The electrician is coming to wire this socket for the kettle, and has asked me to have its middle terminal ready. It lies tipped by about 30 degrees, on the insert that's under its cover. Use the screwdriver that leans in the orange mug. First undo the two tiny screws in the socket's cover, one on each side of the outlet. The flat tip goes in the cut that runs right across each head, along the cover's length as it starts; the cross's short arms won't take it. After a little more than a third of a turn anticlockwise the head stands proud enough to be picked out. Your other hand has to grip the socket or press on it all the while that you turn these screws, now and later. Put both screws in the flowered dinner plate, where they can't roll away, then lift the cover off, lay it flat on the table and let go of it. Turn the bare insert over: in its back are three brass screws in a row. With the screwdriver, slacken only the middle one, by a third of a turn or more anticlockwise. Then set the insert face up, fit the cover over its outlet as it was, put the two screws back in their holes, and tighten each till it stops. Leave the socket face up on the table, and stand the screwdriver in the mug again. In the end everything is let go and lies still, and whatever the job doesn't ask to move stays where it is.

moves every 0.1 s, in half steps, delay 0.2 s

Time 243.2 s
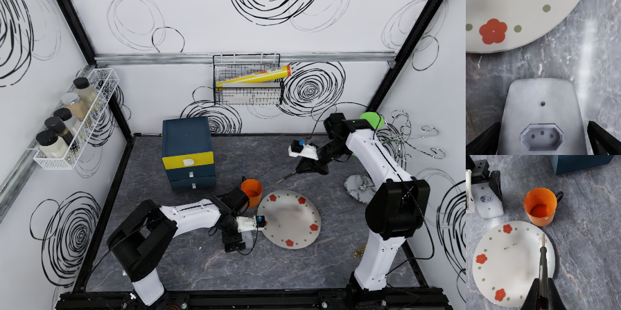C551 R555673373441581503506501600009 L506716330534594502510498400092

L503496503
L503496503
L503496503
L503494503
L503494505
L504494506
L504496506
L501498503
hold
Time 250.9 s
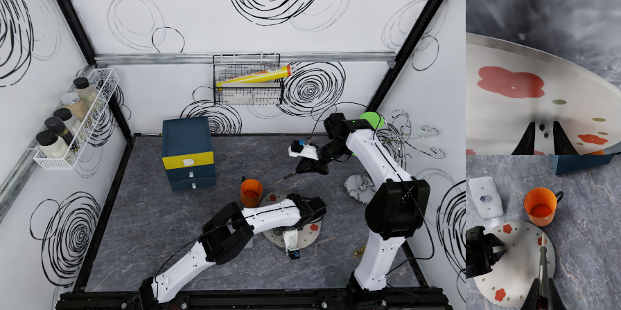C551 R555673373441581503506501600009 L544721342491595529402497480021

L507504492495510496500
L507504492495506496500
L507504492495504496500
L505504491495502496500
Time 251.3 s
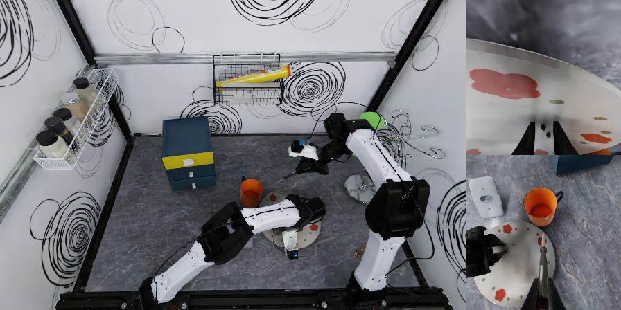C551 R555673373441581503506501600009 L544721342492595530401497485021

L505504491495502496500
L505502491495502496500
L505502491495502496500
L505502491494502498500
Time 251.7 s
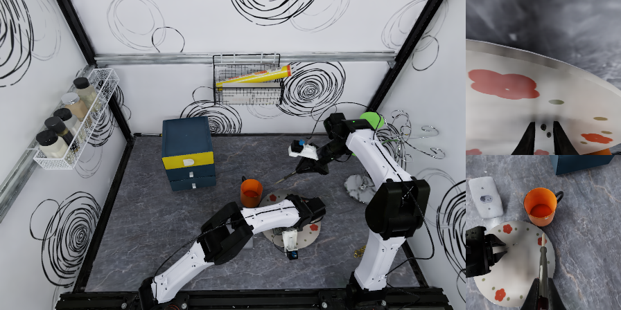C551 R555673373441581503506501600009 L544721342493595530401497485021

L505504491494502498500
L505502491494502498500
L505502491494502498500
L505502491495502496500
L506502489494498498500
L506500489494494498500
L506500489495490496500
L503502491496488499500
L500502494498488499500
L499502496497492501500
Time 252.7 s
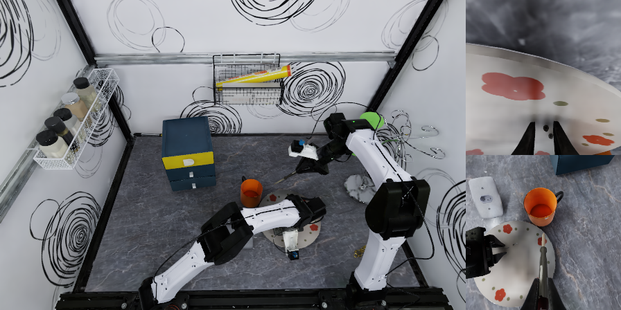C551 R555673373441581503506501600009 L545721341494595529401499484021

L497502495497494501500
L497502497
L497502497
L497502497
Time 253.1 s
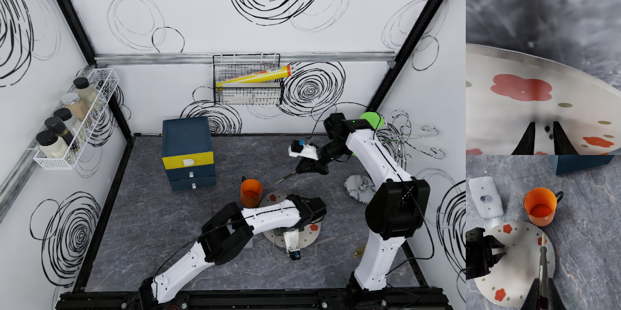C551 R555673373441581503506501600009 L545721341494596529402500481021

L497502497
L497502497
L497502497
L497502497
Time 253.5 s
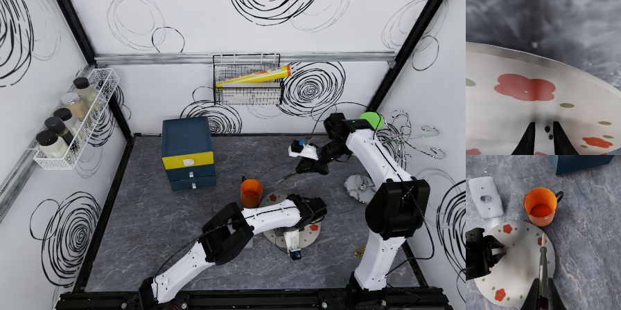C551 R555673373441581503506501600009 L545721341494596528402499480021

L497502497
L497502497
L496502499
L496502499499500502495
L497502497499500502495
L496502499499500502495
L494502500501500503495
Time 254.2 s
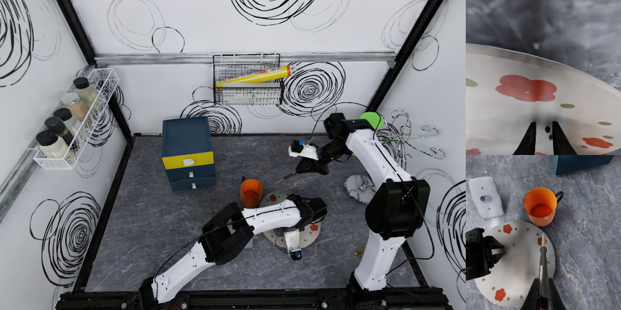C551 R555673373441581503506501600009 L545721341494596528402500480017

L494502500501500503495
L493502502501500503495
L493502502501500503495
L493502502501500503495
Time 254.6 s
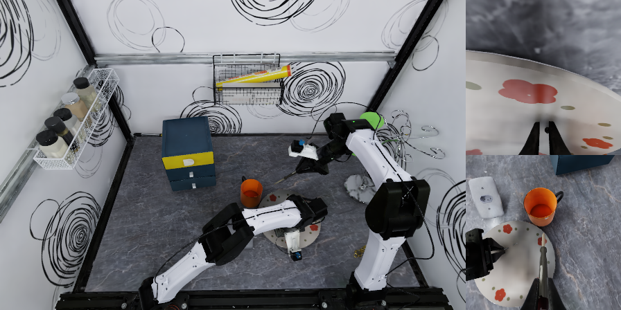C551 R555673373441581503506501600009 L545721340494596528402499480010

L494502504501500503495
L496502505
L499500504
L499502504
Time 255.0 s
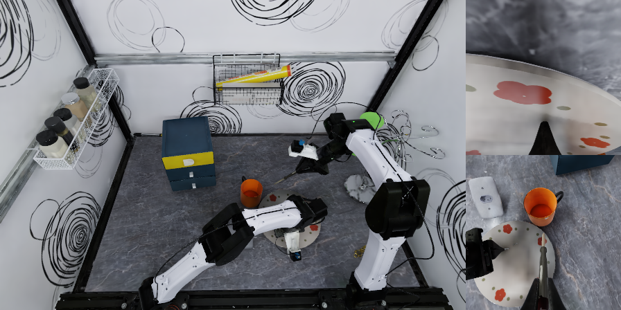C551 R555673373441581503506501600009 L545721340493596528402498480000

L499502504
L499502504
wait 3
L499500502500500500515
L499500502500500500515
L499500502500500500511
L508502503
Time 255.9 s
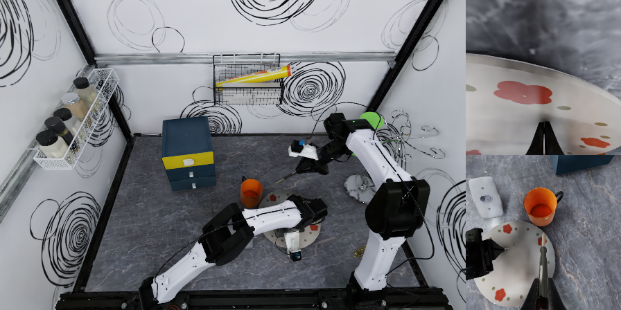C551 R555673373441581503506501600009 L544721340492596528402498480009

L508502501
L508502501
L508498503
L509496505
L508496509
L509498511
L509500511
L509502511
L509502511
L509502511
L509502510
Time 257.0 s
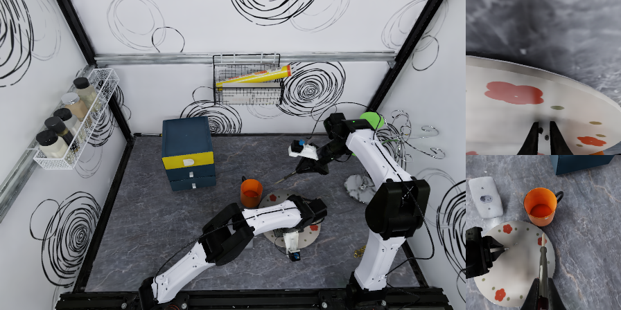C551 R555673373441581503506501600009 L544721340491596528402497481014

L509502510
L509502510
L508502509
L506502506
L505502504
L505502504
